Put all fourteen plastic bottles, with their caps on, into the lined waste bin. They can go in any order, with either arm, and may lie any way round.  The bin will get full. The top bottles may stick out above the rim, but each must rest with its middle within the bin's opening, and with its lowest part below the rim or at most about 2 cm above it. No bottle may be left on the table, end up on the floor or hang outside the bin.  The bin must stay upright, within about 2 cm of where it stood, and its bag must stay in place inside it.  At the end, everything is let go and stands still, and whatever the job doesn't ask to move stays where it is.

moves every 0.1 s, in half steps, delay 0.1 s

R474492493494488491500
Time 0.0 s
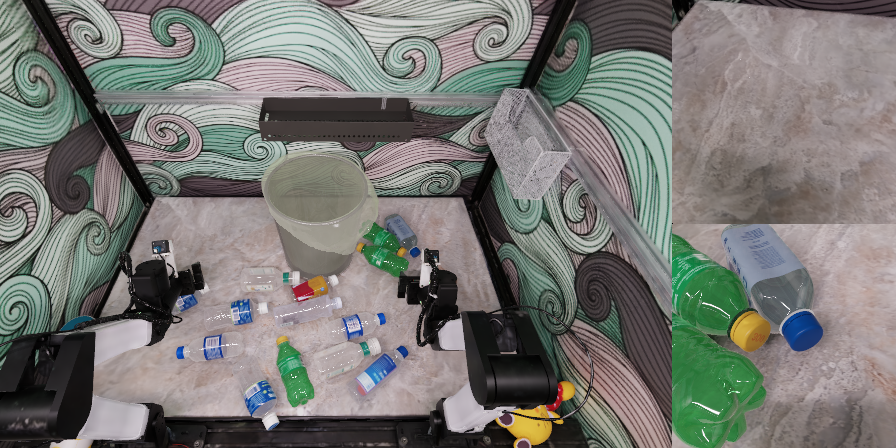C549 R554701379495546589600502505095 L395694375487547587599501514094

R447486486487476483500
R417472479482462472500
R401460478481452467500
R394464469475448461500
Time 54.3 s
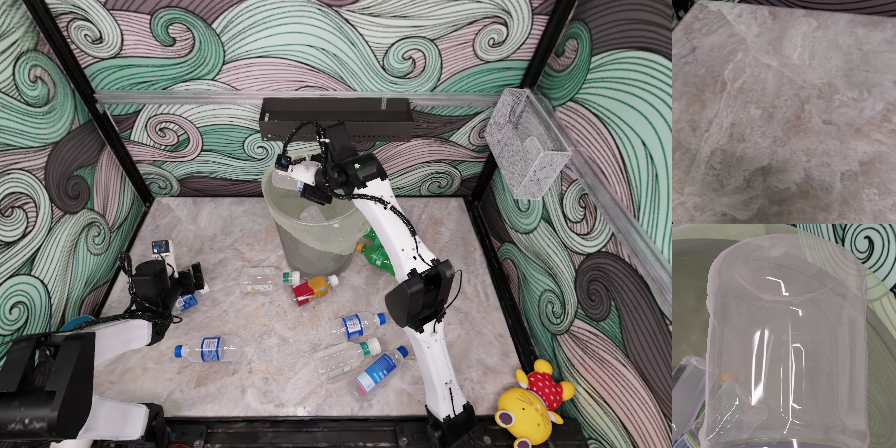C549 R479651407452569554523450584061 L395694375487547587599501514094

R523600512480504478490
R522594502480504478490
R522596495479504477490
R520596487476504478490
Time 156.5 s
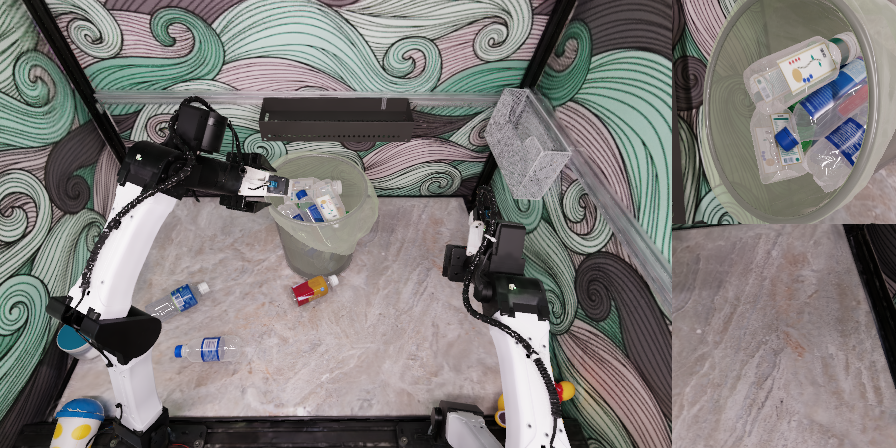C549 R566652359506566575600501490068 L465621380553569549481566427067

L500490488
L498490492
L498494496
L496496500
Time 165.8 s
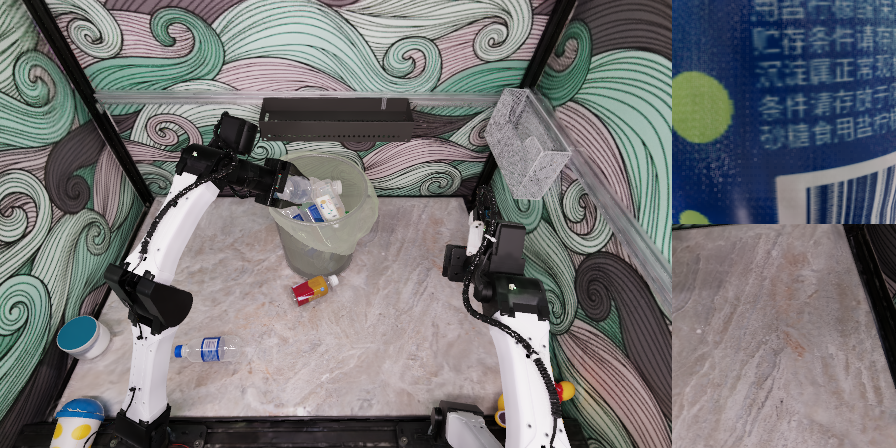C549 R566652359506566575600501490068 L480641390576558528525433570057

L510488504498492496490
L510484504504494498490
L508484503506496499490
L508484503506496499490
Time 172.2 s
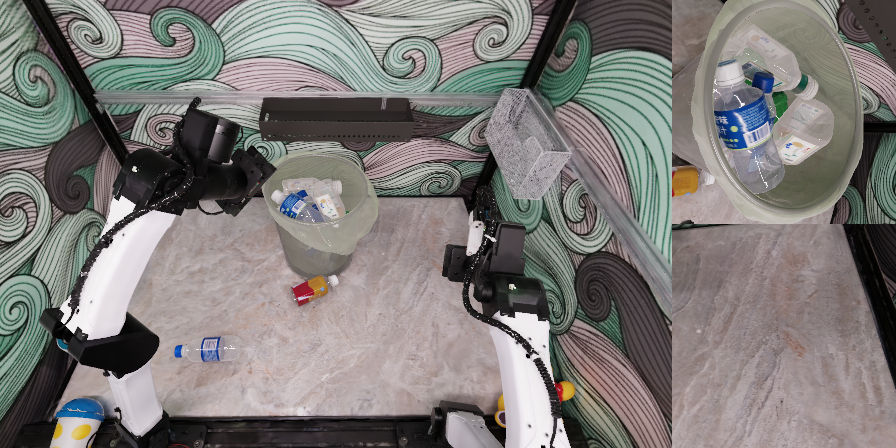C549 R566652359506566575600501490068 L461618373532564570568433530077

L468534475496536518500
L447556460496560526500
L440556449502578527500
L440568437508596529500
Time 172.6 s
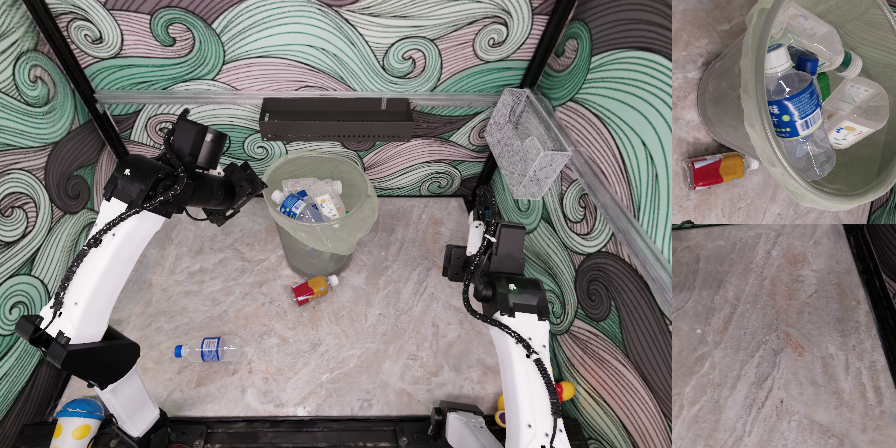C549 R566652359506566575600501490068 L453627370535573558579443524077

L443578432513608529500
L447592429516614527500
L448598428518616523500
L448602425522616521505
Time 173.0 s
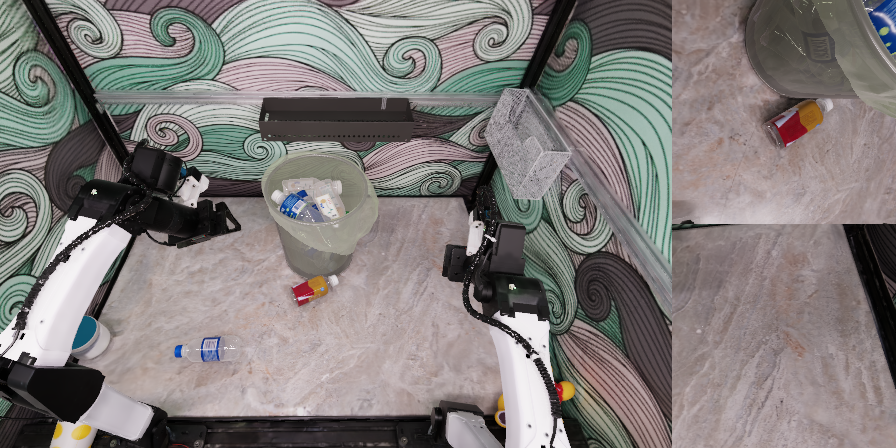C549 R566652359506566575600501490068 L437643361545581538589456489077

L447602422524616518505
L444604416524616515505
L442606415525614513500
L442606412524612510500
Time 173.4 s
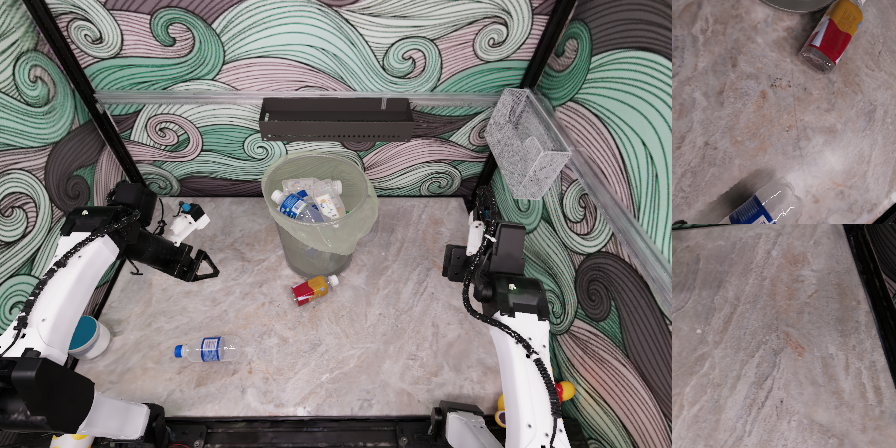C549 R566652359506566575600501490068 L424662352550585518576467444083

L439608408524612508500
L442600412523606505500
L441598416520602505500
L448590425516592505500
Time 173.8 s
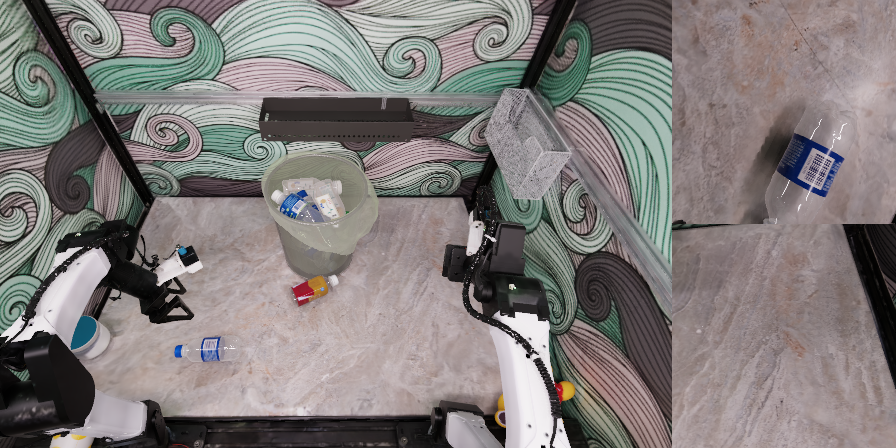C549 R566652359506566575600501490068 L413679342550587502543477413083

L452582430511582505500
L471552451508558503500
L487526468504538500500
L500508481501522498500
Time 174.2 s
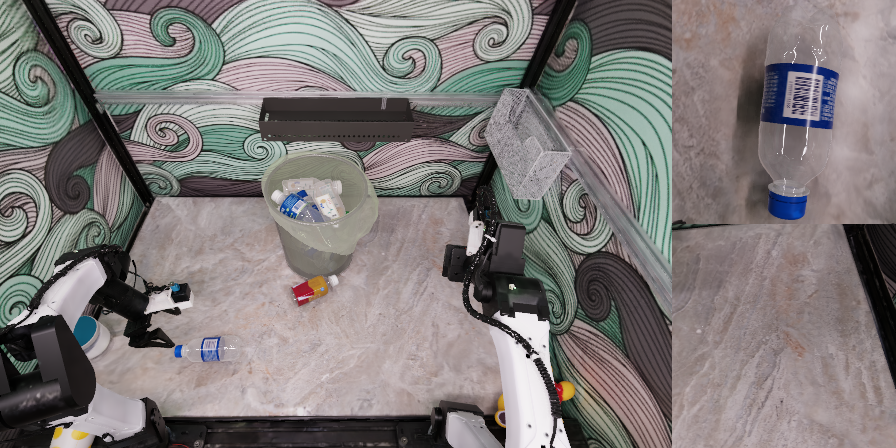C549 R566652359506566575600501490068 L406690335546589491511485402083

L503504483496510495500
L506502483493504496500
L507502481492502495500
L509502482490500496500
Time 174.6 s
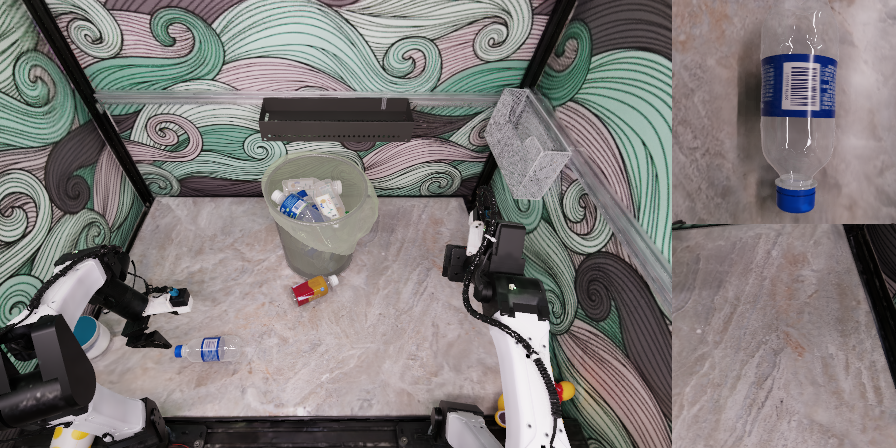C549 R566652359506566575600501490068 L405691335544589491504488401083

L508500484490500496500
L506500487492500497500
L505498492495500497500
L503498495
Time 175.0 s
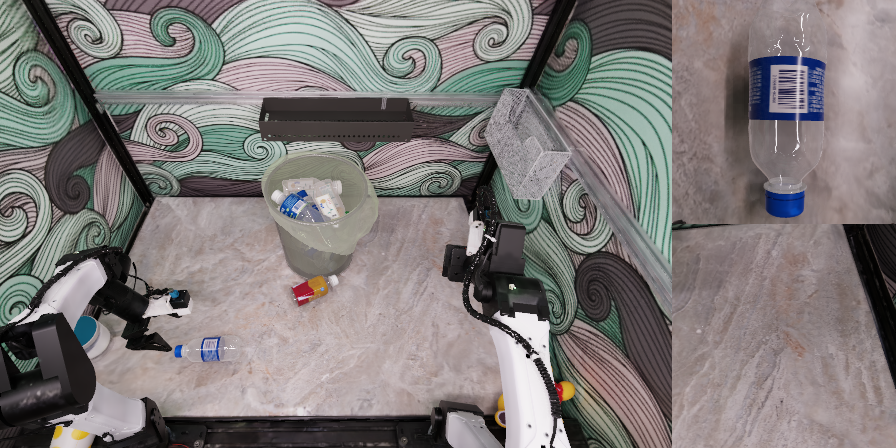C549 R566652359506566575600501490068 L406691334545588488504485401083

L504498498
hold
hold
hold
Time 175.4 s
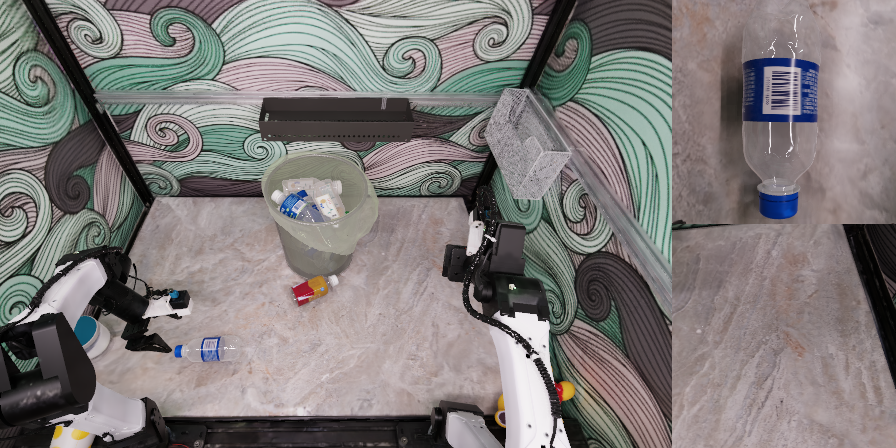C549 R566652359506566575600501490068 L406691333546588487504484401083

L526532504
L551564506500502500500
L569590510
L571596523508498503500
L561588531513492501500
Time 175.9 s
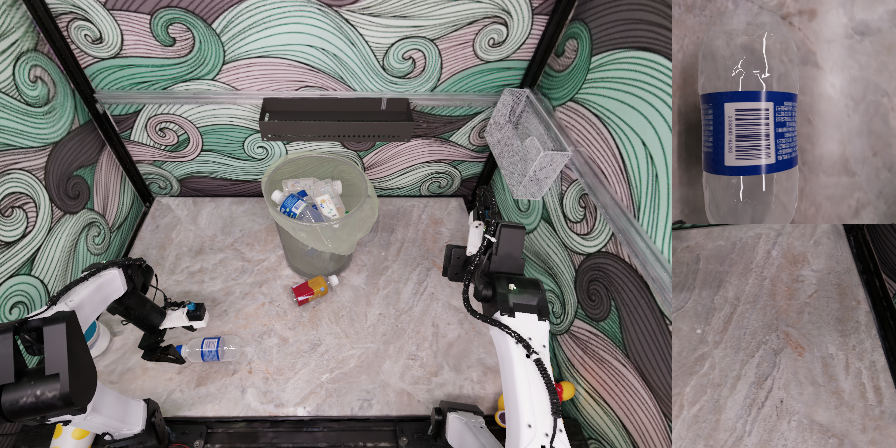C549 R566652359506566575600501490068 L414701329545587480499478403083

L556580535516490501500
L546562536517490499500
L540548534517490499500
L528530534515490498500
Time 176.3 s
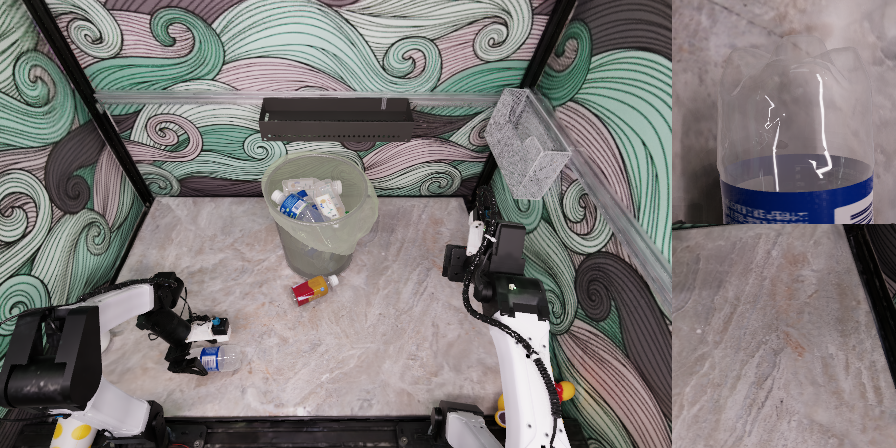C549 R566652359506566575600501490068 L423714327544587480499478403083

L520520532514492497500
L514510530511494497460
L510506525510496499460
L508504521508496498460
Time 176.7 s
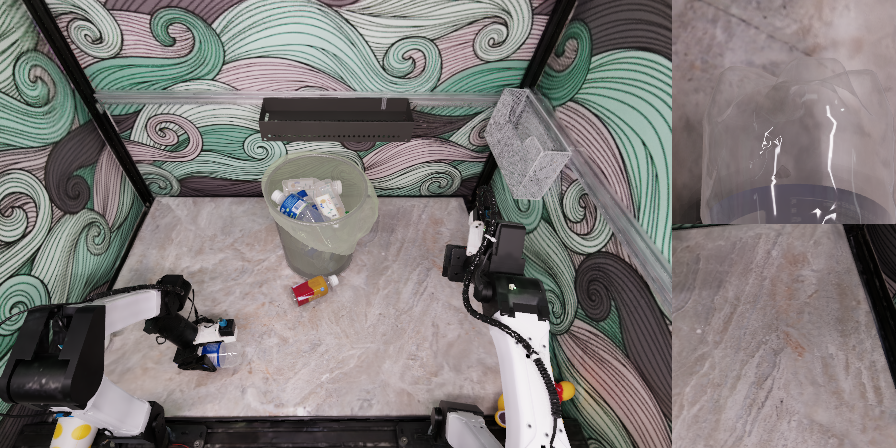C549 R566652359506566575600501490068 L425717329545588483501481402060

L504502519508496498460
L504502519508496498460
L503502518508498498460
L514468530511500497490
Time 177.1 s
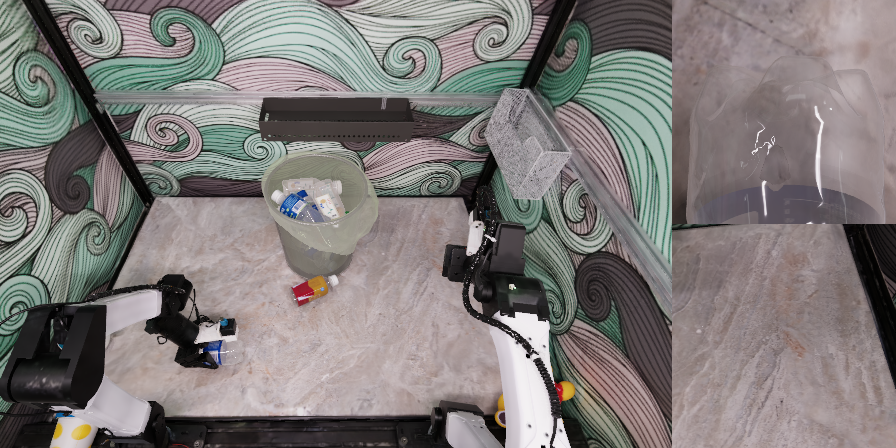C549 R566652359506566575600501490068 L425717329545588484502481402054

L523436538517502496490
L542396554523502493490
L553366559526502493490
L563350554524502489490
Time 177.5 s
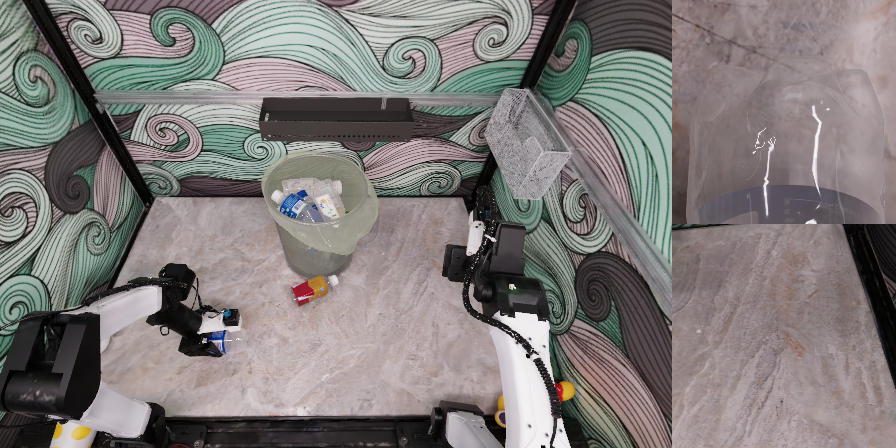C549 R566652359506566575600501490068 L429708336546588492500491400054

L567348547521500489490
L568346542519498488490
L566344541519498488490
L567342544522498488490
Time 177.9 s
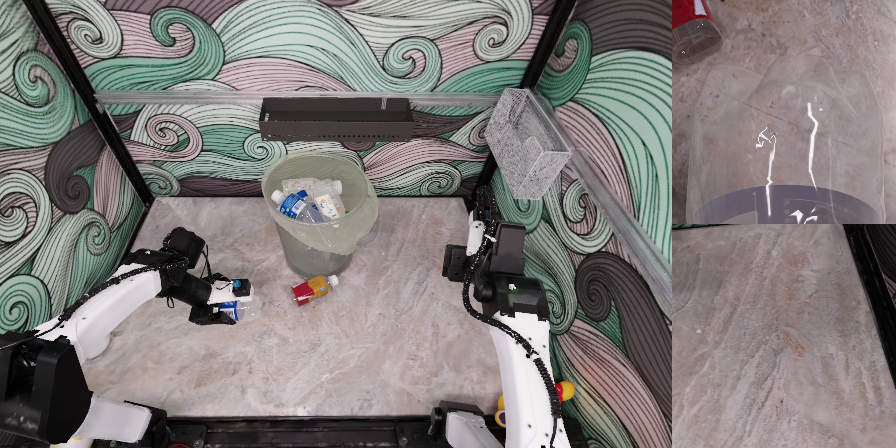C549 R566652359506566575600501490068 L441685346550586505497507400054

L567344544525498487490
L569350545525496487490
L569356552525496490490
L567364558525494490490
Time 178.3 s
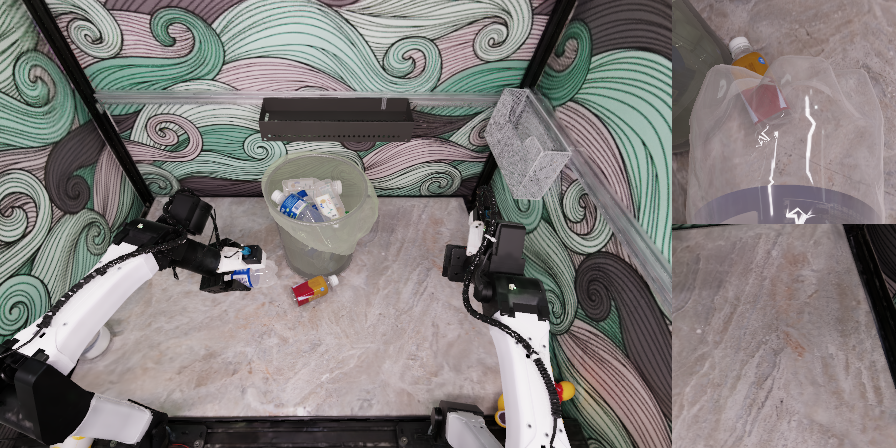C549 R566652359506566575600501490068 L453660354557580516496523403054

L566368565529492492490
L563380570529490492490
L564388575530490493490
L562406581530488493490
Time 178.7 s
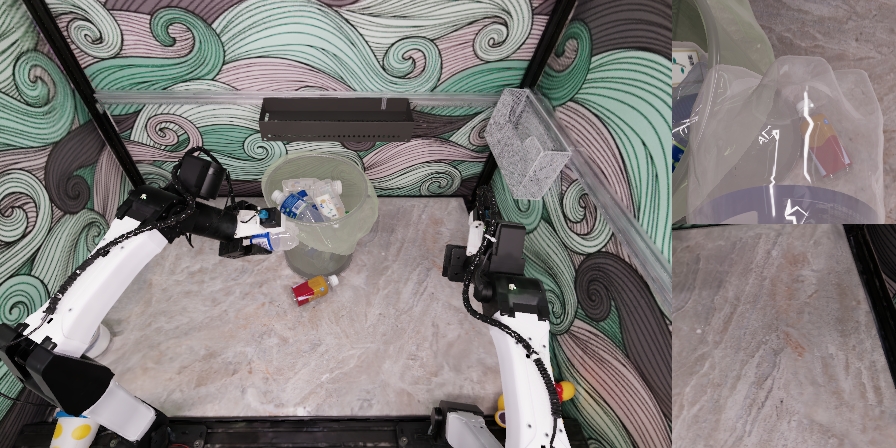C549 R566652359506566575600501490068 L465639364562573528498537407054

L562420586530486493490
L561438592530484490490
L564444598531484489490
L561460602529482487490
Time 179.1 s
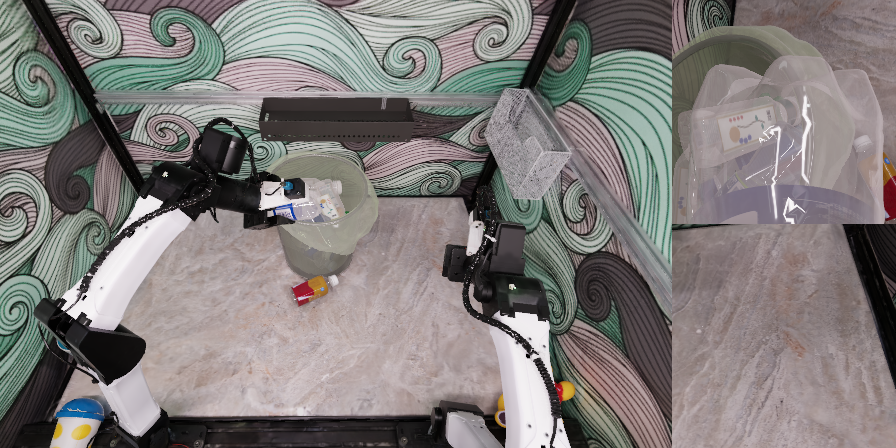C549 R566652359506566575600501490068 L476630375564567537501547412054

L562468605529480487490
L554488595524480489490
L547498591520478487490
L536508579515478488490
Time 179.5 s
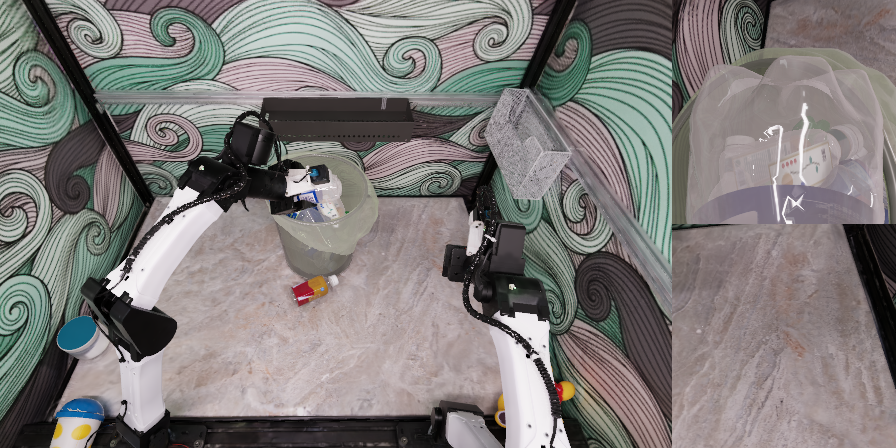C549 R566652359506566575600501490068 L486633388563563545508553415054

L529514570511476486490
L522522559507478488490
L517528548504480490490
L513508539508484491490
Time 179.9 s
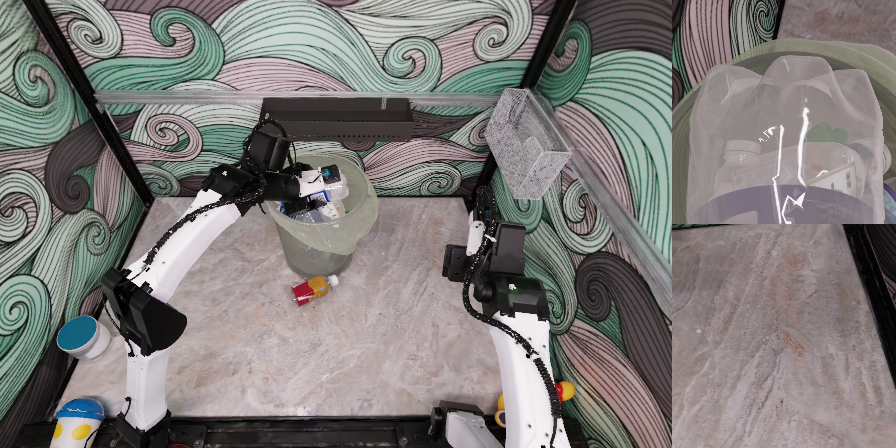C549 R566652359506566575600501490068 L490640395561562549516551415054

L509490531511488493490
L506476525514490492490
L505470522513492494490
L503472518513494494490
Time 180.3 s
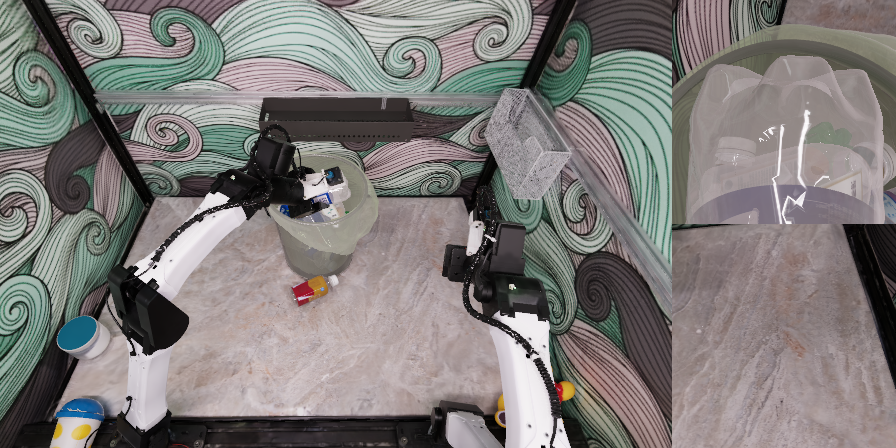C549 R566652359506566575600501490068 L491644397560562550519550415054

L503472518512494496490
L503474514510496495490
L501480510508496495490
L501484506507498497490
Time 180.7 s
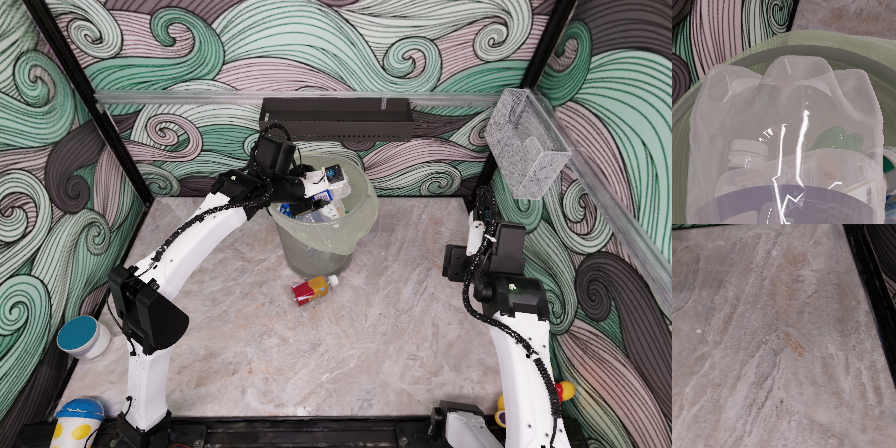C549 R566652359506566575600501490068 L491642398560560554522552418054

L501488503
L500494500
L499496497
L499496497
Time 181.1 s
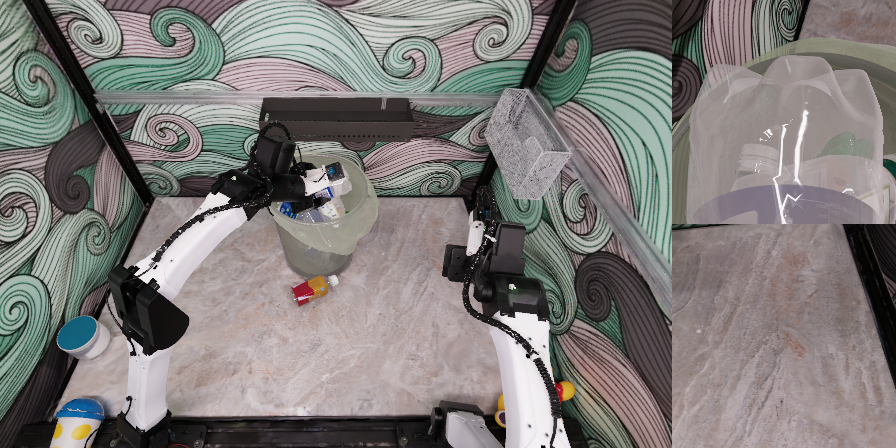C549 R566652359506566575600501490068 L491641399560558555523554419054

L499496497
L499496497
L499496497
L499496497
L499496497
L499496497
L499496497
L498496499
L498496499500500500518
L498496499500500500518
L498500499499500502517
L498504499
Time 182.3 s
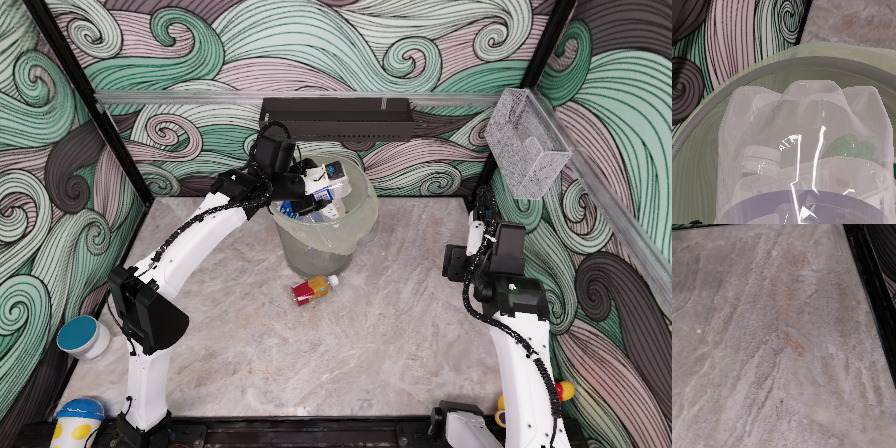C549 R566652359506566575600501490068 L491640399560557556523554419070

L498504499
L498510499
L505492489497506501500
L508472479500512500500
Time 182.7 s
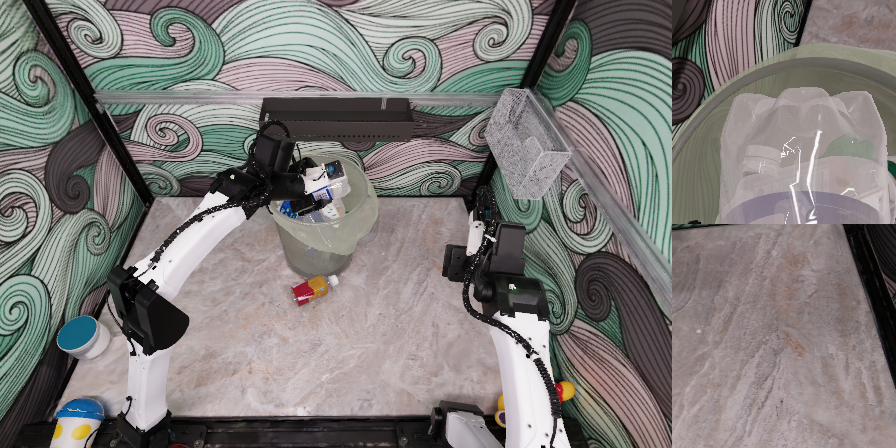C549 R566652359506566575600501490068 L491639399560557556523554419071

L500438462503516495500
L493426451503518495500
L458430439502510501500
L425414427505502503500
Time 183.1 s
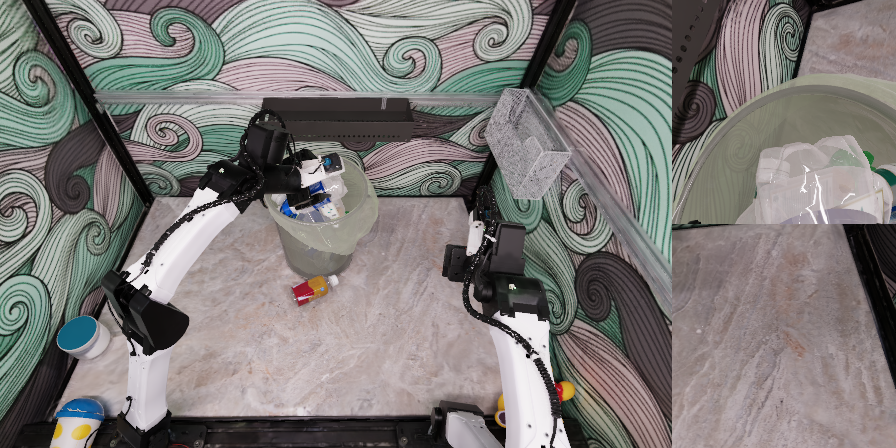C549 R566652359506566575600501490068 L491630395564555554520556420071

L402418411502490508500
L390434404500482512500
L394468413495474516500
L402500427488470519500
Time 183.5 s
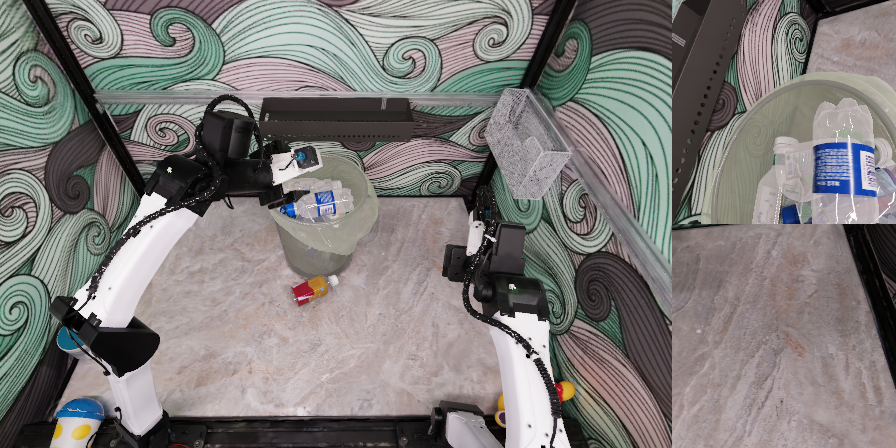C549 R566652359506566575600501490068 L479614380562552558521560423071

L437520461486476515500
L465530488486482510500
L486536503489490507500
L494532506490494505500
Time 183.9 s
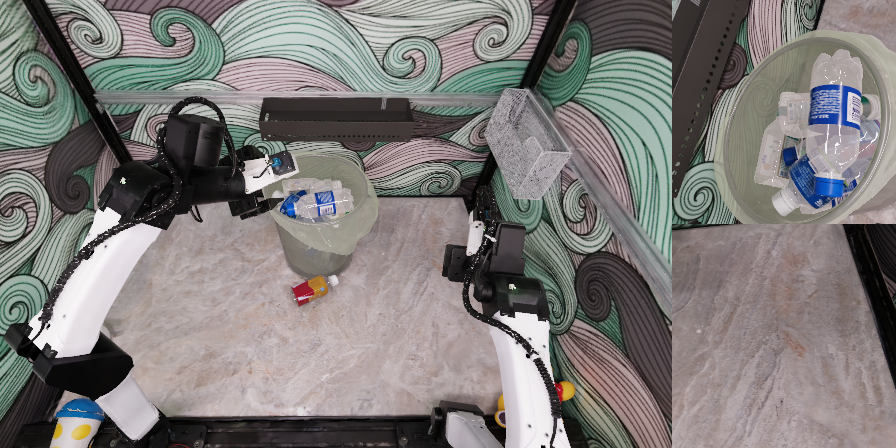C549 R566652359506566575600501490068 L469611372553556563525561425071

L497528505492496502500
L497520505494496501500
L499518506494496501500
L498502503
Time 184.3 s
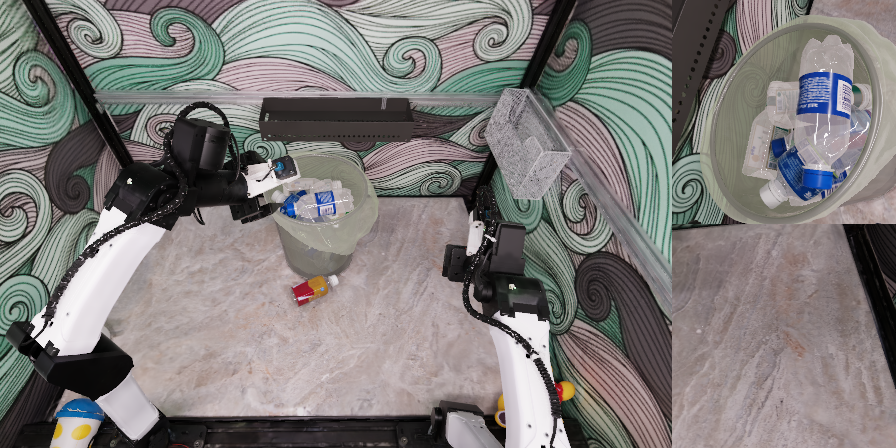C549 R566652359506566575600501490068 L468614372551560562525558423071

hold
hold
hold
hold
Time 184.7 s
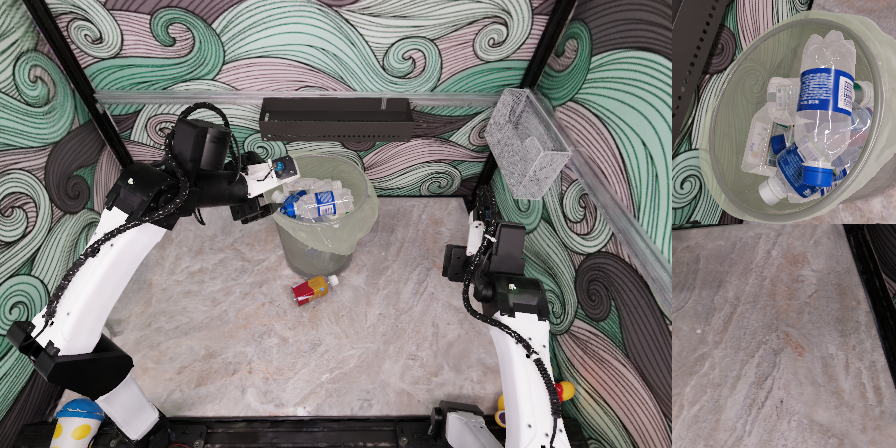C549 R566652359506566575600501490068 L468615372551560562526558423071

L498528487494498501500
L497558475486496503500
L493598455480492506500
L494608445478490505500
L497618444479488503500
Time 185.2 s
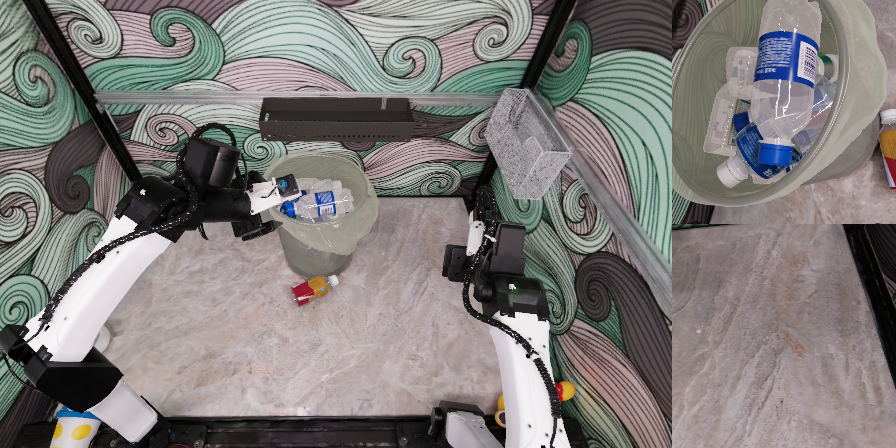C549 R566652359506566575600501490068 L467628368546569556525550417071

L499620452481486500500
L506630471481484500507
L512636484480484497507
L523638500483486497507
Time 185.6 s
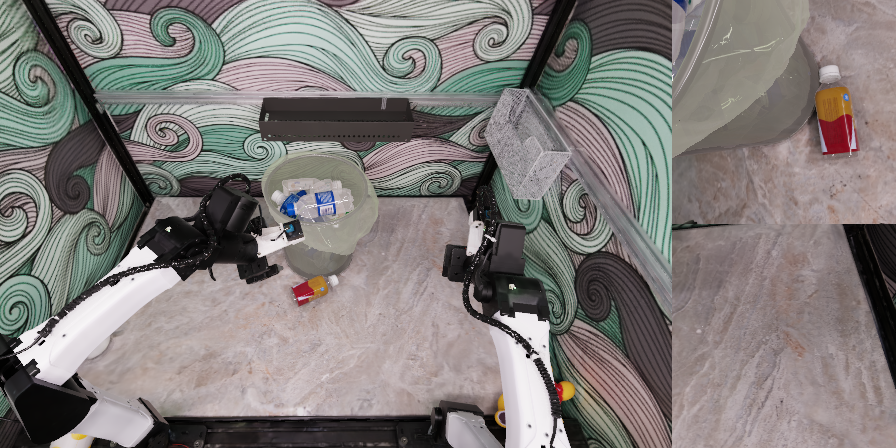C549 R566652359506566575600501490068 L466652358539580546528538412076

L528640508484486495500
L534634521484488495505
L536636529483488494500
L534618536484488492500
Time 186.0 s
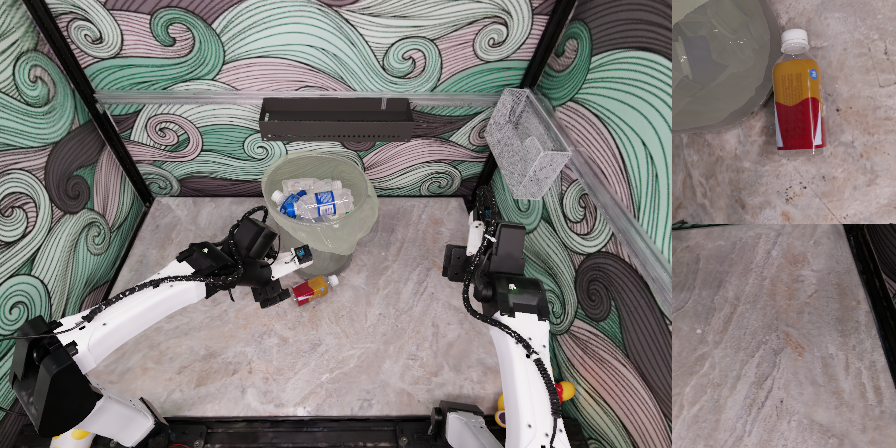C549 R566652359506566575600501490068 L468675358534586539533528410083

L530602535485488490500
L525558525490492489500
L514528516496496491500
L506508506499498494500
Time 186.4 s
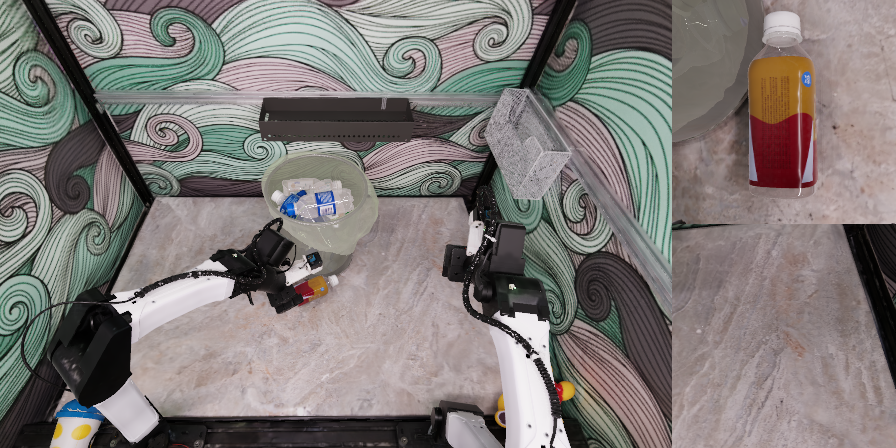C549 R566652359506566575600501490068 L472690362533588534539521410083

L503506499
L499510497
L499510497
L498510496
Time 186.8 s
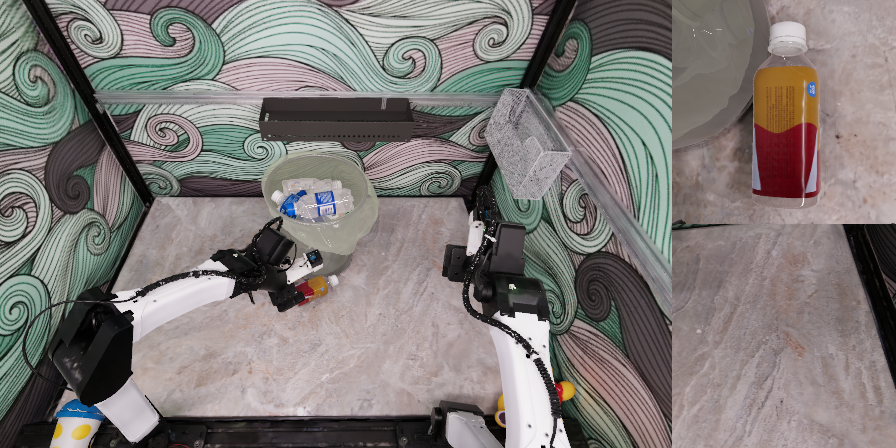C549 R566652359506566575600501490068 L473690363535587535540520411083

L498510496
L497508498
L498504499
hold
